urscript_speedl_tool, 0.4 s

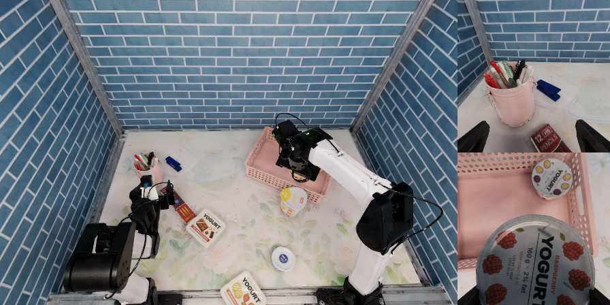R 253 691 506, 28 89 36, 84 -5 -53, 86. L -255 752 473, -12 18 98, 99 3 11, 92. Camera 874, 1 77 64, 100 -1 0

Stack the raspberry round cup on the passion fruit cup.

speedl(in_tool([0.174, 0.100, 0.164, 0.04, 0.01, -0.05]), a=5) # right
rq_move(55) # right
speedl(in_tool([0.000, 0.000, 0.000, 0.00, 0.00, 0.00]), a=5) # left
rq_move(0) # left
